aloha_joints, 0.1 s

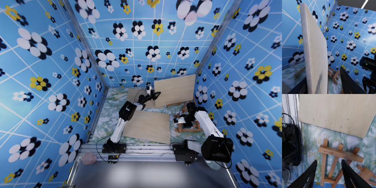R joints -6 71 53 -75 -11 -102, 180 -292 120, -3 20 -98, 100 9 -1, 60. L joints -32 140 87 79 33 -41, 468 -104 232, 34 -87 35, -89 -19 41, 54. Camera -114 48 905, 64 3 -77, 1 -100 -3
[-0.563, 2.437, 1.524, 1.374, 0.569, -0.712, 0.59, -0.109, 1.244, 0.920, -1.300, -0.189, -1.780, 0.65]

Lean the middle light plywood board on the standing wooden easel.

[-0.566, 2.468, 1.495, 1.367, 0.561, -0.720, 0.60, -0.109, 1.244, 0.920, -1.300, -0.189, -1.780, 0.65]
